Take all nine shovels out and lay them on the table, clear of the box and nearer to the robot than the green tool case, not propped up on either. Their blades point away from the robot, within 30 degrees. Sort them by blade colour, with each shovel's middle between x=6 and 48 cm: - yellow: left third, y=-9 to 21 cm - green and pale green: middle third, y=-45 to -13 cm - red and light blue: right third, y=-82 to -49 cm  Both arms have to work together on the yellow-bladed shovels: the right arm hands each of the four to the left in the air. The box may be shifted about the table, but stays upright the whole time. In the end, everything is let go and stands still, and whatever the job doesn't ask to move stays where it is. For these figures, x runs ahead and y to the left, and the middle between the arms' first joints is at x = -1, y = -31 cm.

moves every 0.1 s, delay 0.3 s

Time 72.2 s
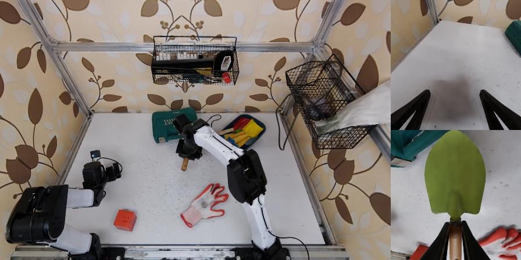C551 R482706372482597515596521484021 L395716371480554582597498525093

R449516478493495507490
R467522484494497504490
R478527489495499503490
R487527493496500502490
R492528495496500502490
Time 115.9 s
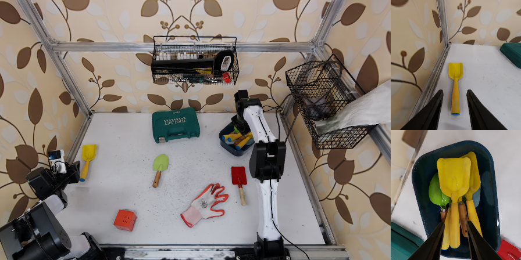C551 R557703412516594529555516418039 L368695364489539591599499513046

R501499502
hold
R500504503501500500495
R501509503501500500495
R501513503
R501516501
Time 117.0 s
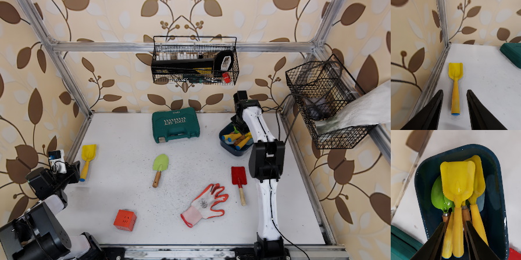C551 R557705415517593532555518419035 L368695364489539591599499513046

R503514497
R503511497
R503509496
R503509496
R503508496
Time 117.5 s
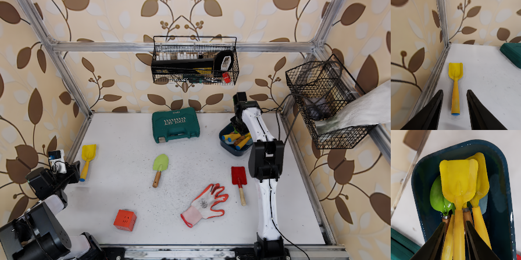C551 R557708416517593532555518419035 L368695364489539591599499513046

R503508495
R502507495
R501505497
hold
hold
hold
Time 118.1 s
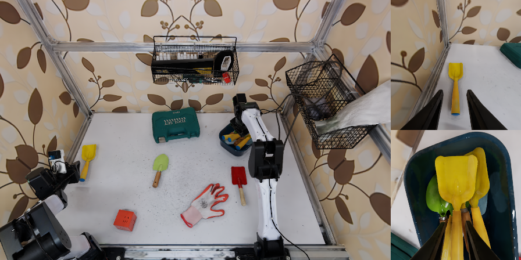C551 R557710415517594530555516418035 L368695364489539591599499513046

R502502500
R503504499
R503507500
R503507501
R503505504
R502506504
R502509503
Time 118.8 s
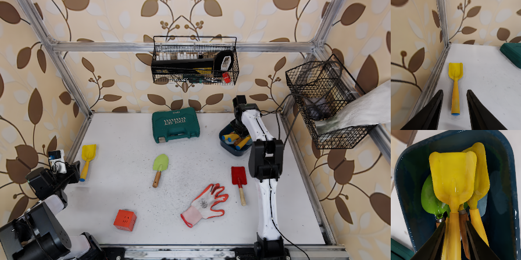C551 R557712414517594529555515418035 L368695364489539591599499513046

R502511503
R501509502
R501508501
R500508500
R499508499
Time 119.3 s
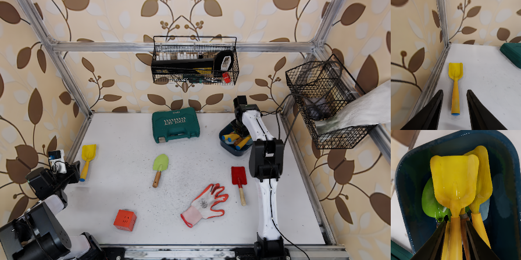C551 R558713416517593531555517418035 L368695364489539591599499513046

R499508499
R499508499
R499508499
R499508498
R498507498
R498507497
R498507497
R498507497
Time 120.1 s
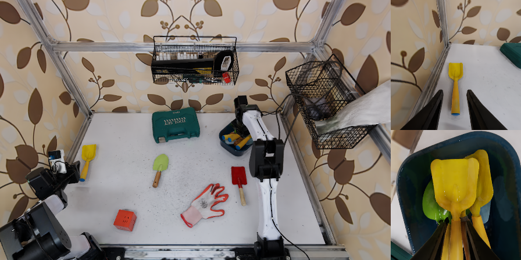C551 R559713417518593532555518419035 L368695364489539591599499513046

R498506497
R497505500498500500492
R496504504498500500492
R496503505
R495503502
R494502499498500502472
R493503497498499503472
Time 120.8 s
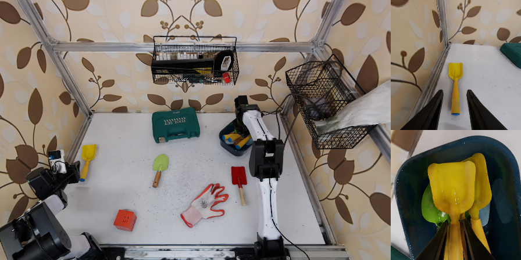C551 R560714418520593532555516418028 L368695364489539591599499513046

R492500498499499503484
R492500498499499503484
R492491498501499503484
R491481498502499503490
R492468498506499503490
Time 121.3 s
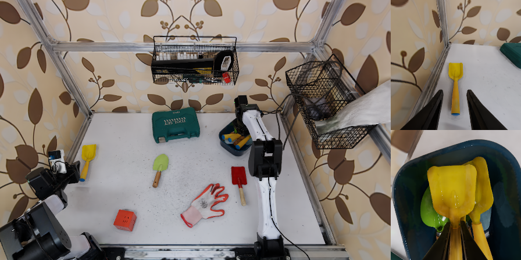C551 R561714419521593531555515418017 L368695364489539591599499513046

R492455499511499503490
R491441500515499503490
R492427502519499503490
R494429507518500501490
R497428512520500500490
R498430515521501499490
R499436513519501499490
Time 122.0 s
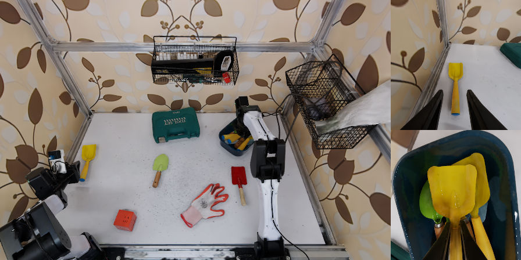C551 R559710415516593534555520419017 L368695364489539591599499513046

R499440512517501499490
R500442512516501499490
R500445511515501499490
R500445511515501499490
R500445511515501499490
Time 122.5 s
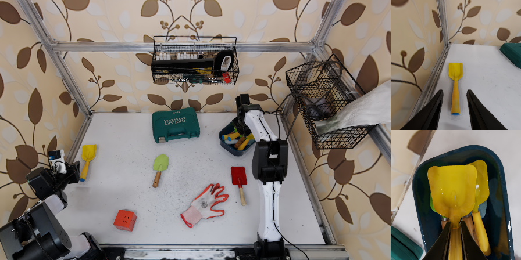C551 R559708416516591537555523420017 L368695364489539591599499513046

R500447510514501499490
R501455509512501498490
R503468507509502498490
R504484504505502498490
R503497501
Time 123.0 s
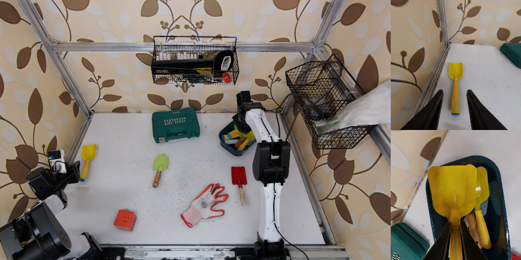C551 R558696418516587547556531423017 L368695364489539591599499513046

R502503500
R501504500
R500504500
R500504500
R500504499
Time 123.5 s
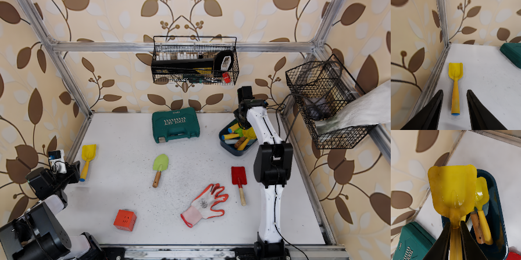C551 R559692419518585550555533423017 L368695364489539591599499513046

R500505499
R500505499
R500505499
R500505499
R493505495 L512499502501503501507
R486505492 L525499503502506501507
R478505487498500498490 L551498505505513501505
R474501485 L568496506507517501500
R469495481500501497490 L579494507509520502500
R466490478501502496490 L581491508510521502500
R464487475502503496490 L579490509511520502500
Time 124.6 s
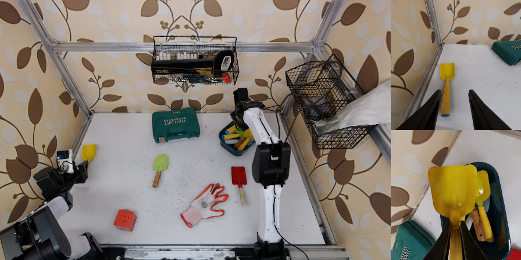C551 R552696416518586547556530423017 L382696365501537593600500500053

R464488473502503496490 L578489509511519501500
R466491472500504495490 L578489510511518501500
R468493472500505495490 L578491511511518501500
R471493473499505495490 L577491511511518501500
R473493473499505495490 L577487513513517501500
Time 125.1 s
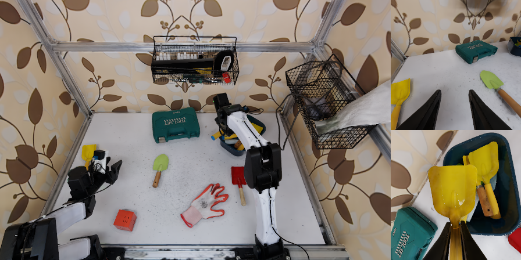C551 R535695409521585548559528424017 L420695368533528590594504465053

R477493476499505495490 L578479517515518500500
R479493479500505495490 L580476518516518499500
R482496482500505495490 L576478517516517499500
R485501483498504495490 L573482514514517500500
R489506484497504494490 L561487512512515500500
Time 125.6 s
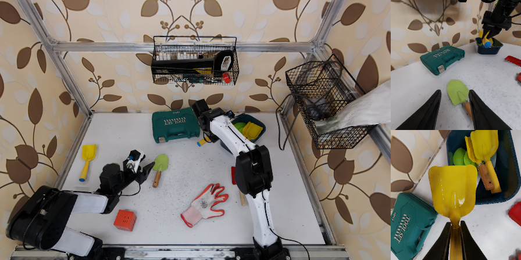C551 R519693400525584548558526423017 L456696370559522578578509438053

R491508486496504494490 L552489510510513501500
R496509488496503494490 L536493507508509501500
R498507490497503495490 L528496504506508501500
R502507491497502495490 L517499503504505501500
R502506493498502495490 L512500503503504501500
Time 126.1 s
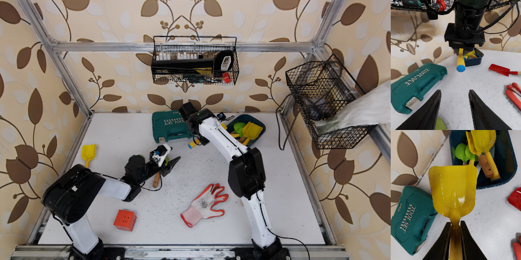C551 R511692395528584548557526422017 L482691374574512566564517425053

R503507495498502495490 L508500502502503501500
R504507496498501496490 L506500502502502501500
R505507497497501496490 L505501502
R505506497497501496490 L505502502
R505506497497501496490 L504502502
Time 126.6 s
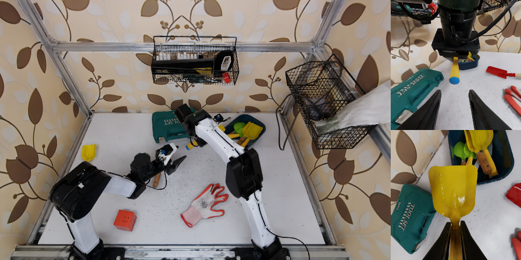C551 R510692394529583547557525421017 L484691375576511564562519424053

R505506497498501497490 L504502503
R504504497 L503501502
R503502498 L502500501
R502502498
R502502498
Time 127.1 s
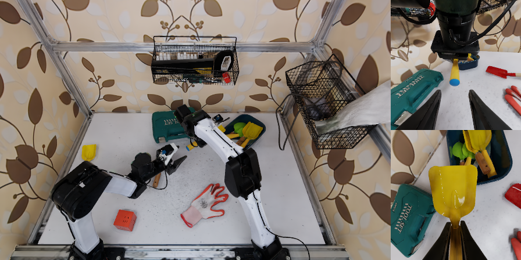C551 R511693394531583546556523421017 L485691375576511564561520423053

R501502498
R501502499
hold
hold
R500498500
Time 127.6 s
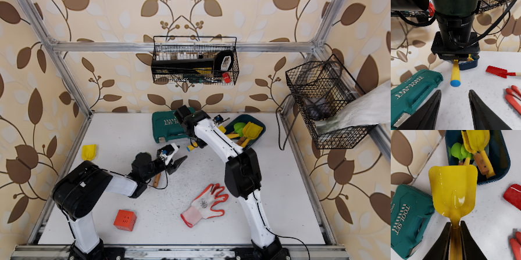C551 R511694393532583545556521420017 L485691375577511563561520423053

R500498500
R500498500
R500497501
R500497501
R500497501 L507505505500501499500
R500497501 L514510510499502499500
R500497501 L519511514
R499497501 L520508513
R499497500 L517502511
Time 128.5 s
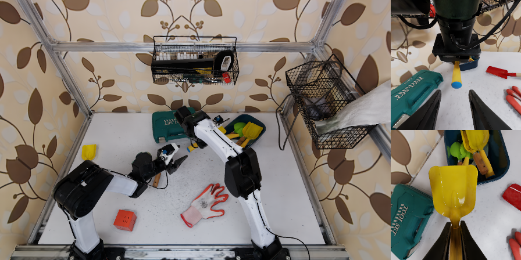C551 R511694393532583545557521420017 L487692377577510563560521423053

R499497501 L514502510
R500497501 L510505509
R499497501 L508507509497499500500
R499497501 L504509506496499501500
R499498501 L501508503496498501500
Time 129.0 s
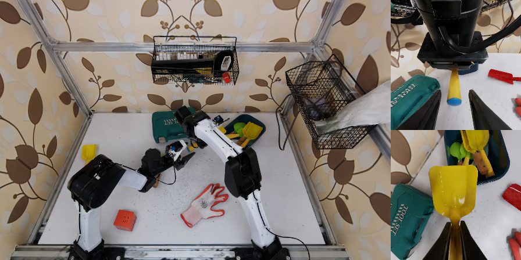C551 R511694393532583545557521420017 L495693381579508561558522421053

L499508501496498501500
L499508501496498501500
L498508501496498501500
L498508501496498501500
L498507501496499501500
L499505500
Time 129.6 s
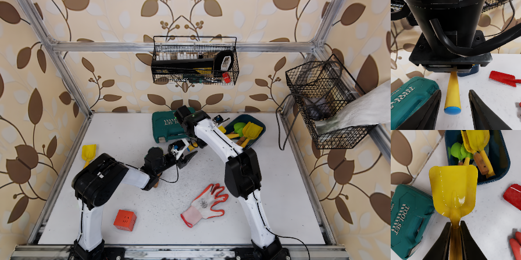C551 R511693393532583545556522420017 L496693383579508561558521421053

L499504500
hold
hold
hold
hold
